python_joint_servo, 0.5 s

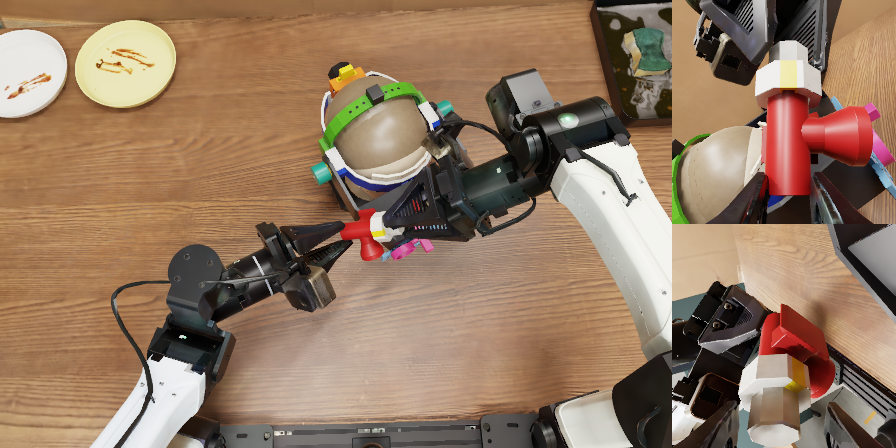R joints 14 94 83 -77 -61 14, 255 -34 250, -18 85 -49, -9 -51 -86, 41. L joints -17 62 17 38 45 44, 252 42 217, 44 -89 -6, -71 -31 -64, 22. Camera 36 34 888, 33 1 -94, -3 -100 -3
right.servo_j([0.244, 1.635, 1.449, -1.350, -1.069, 0.252])
right.gripper.move(0.041)
left.servo_j([-0.301, 1.075, 0.301, 0.667, 0.794, 0.771])
left.gripper.move(0.022)

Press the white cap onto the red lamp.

right.servo_j([0.041, 1.682, 1.537, -1.557, -1.084, -0.234])
right.gripper.move(0.042)
left.servo_j([-0.304, 1.072, 0.303, 0.662, 0.779, 0.769])
left.gripper.move(0.000)
